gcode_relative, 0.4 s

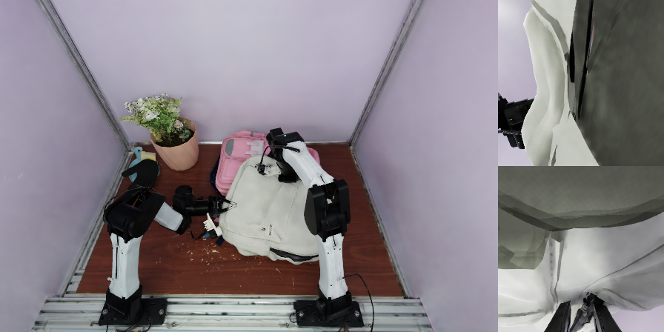R 437 -229 138, 20 -33 -92, 95 -16 26, 18. L 331 4 98, 8 -100 -5, 30 7 -95, 30. Camera -120 -71 876, 64 2 -77, 1 -100 -1

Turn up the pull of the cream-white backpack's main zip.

T1 G91 G1 X-0.3 Y-0.1 Z0.6 A-0.5 B-0.2 C0.2 S0.0
T2 G91 G1 X-0.3 Y0.3 Z-0.4 A0.0 B0.2 C-0.1 S0.0
